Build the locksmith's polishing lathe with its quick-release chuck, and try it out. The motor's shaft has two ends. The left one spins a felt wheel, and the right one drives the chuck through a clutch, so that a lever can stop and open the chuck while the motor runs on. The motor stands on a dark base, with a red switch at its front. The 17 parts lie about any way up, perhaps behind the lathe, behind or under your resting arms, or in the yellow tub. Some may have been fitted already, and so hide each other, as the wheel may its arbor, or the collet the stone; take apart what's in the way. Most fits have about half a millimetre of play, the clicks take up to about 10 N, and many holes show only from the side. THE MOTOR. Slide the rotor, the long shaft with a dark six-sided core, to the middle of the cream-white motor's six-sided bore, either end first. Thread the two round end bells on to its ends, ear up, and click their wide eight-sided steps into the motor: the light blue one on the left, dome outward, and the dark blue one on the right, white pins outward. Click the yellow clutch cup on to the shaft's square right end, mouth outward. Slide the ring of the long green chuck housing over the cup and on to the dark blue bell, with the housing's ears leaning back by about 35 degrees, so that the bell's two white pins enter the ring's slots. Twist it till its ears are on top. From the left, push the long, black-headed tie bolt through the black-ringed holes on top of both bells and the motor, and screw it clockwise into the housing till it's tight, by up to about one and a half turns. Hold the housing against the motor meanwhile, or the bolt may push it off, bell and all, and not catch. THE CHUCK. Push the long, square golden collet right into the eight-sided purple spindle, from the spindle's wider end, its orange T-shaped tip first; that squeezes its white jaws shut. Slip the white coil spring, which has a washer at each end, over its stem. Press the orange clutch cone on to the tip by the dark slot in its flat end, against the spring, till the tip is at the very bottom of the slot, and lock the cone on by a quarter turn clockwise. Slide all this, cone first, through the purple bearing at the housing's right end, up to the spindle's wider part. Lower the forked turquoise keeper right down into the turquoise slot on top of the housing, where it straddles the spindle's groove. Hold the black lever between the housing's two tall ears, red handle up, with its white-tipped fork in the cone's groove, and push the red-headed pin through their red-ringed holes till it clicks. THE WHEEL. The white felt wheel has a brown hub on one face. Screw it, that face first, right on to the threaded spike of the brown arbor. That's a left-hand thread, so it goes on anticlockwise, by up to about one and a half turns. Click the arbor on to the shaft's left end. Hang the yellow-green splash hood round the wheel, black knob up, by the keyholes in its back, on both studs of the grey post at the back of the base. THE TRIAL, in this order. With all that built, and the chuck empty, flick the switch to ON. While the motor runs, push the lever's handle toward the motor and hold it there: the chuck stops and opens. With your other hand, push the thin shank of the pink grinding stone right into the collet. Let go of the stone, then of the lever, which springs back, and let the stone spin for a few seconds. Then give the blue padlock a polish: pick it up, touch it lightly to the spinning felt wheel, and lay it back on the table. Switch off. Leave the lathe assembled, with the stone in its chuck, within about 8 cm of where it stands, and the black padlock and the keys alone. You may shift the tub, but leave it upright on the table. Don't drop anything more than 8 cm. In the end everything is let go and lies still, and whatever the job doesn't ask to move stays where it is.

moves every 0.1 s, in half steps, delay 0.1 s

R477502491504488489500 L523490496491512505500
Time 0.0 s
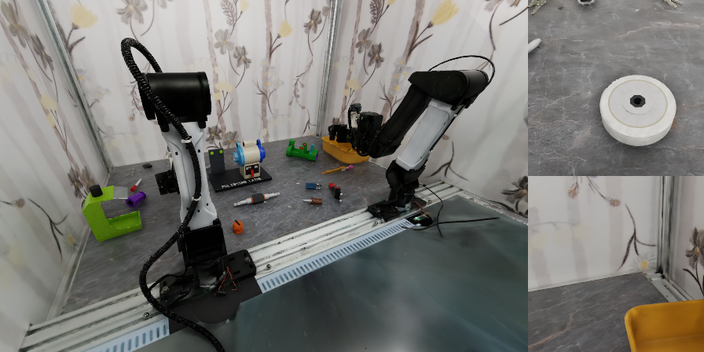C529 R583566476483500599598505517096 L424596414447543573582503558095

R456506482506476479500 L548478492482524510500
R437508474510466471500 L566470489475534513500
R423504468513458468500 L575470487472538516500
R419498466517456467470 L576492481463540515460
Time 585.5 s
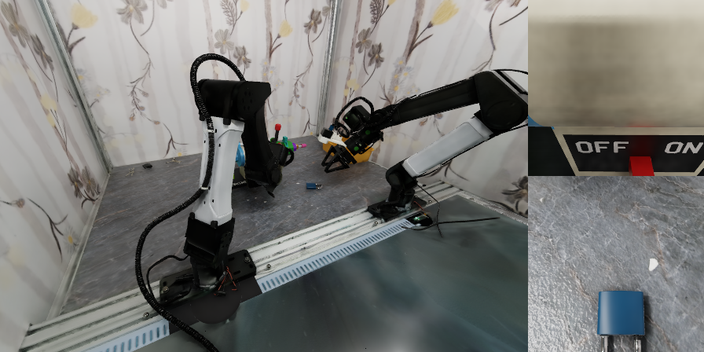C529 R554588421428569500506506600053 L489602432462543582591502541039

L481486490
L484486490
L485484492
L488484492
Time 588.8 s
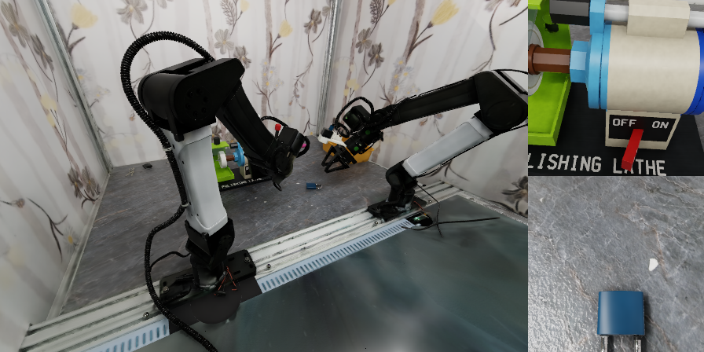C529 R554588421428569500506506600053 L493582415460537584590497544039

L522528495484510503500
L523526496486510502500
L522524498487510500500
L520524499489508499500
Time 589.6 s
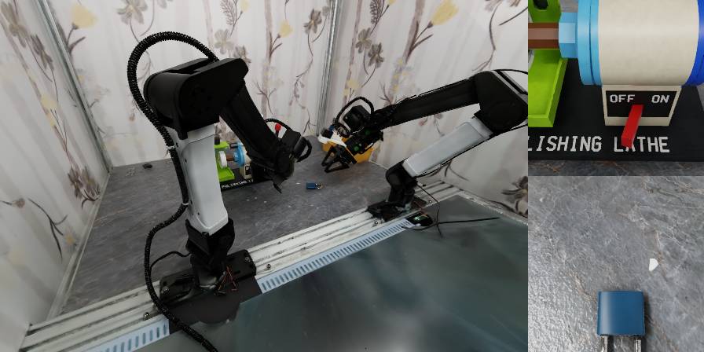C529 R554588421428569500506506600053 L495586414463542583591501541039

hold
hold
hold
hold
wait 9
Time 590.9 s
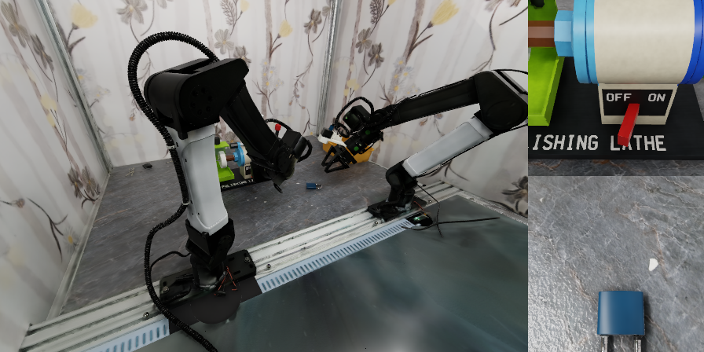C529 R554588421428569500506506600053 L495586414463542583591500540039

done
